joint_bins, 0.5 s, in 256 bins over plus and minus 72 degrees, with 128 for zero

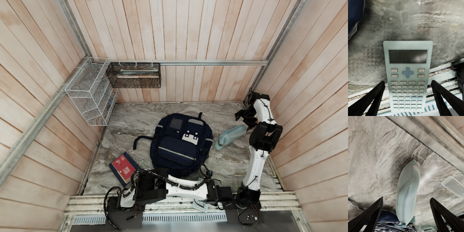R joints -15 135 131 -86 -1 45, 440 -422 100, 0 3 -100, -87 -50 -2, 93. L joints -89 121 88 -53 -11 -69, 37 -105 23, 19 -7 -98, -35 -94 0, 93. Camera -117 52 888, 63 -1 -78, -2 -100 0

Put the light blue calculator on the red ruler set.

128 127 128 128 128 128 255 128 128 128 128 128 128 255
